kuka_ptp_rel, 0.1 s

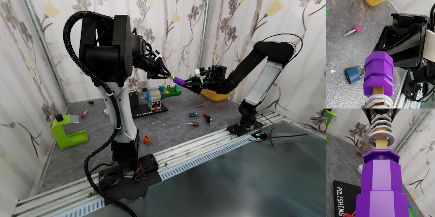R joints 19 79 18 63 -49 -33, 265 -78 198, 37 93 2, 76 -32 57, 16. L joints -26 84 74 -40 52 -7, 263 28 258, 1 -87 -50, -66 -38 65, 23. Camera -328 326 430, 80 -37 -48, -42 -91 0

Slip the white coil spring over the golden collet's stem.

R: GRIP(0.0)
L: PTP_REL {A1 -0.26, A2 0.17, A3 -0.08, A4 0.42, A5 -0.15, A6 -0.26}
L: GRIP(0.0)
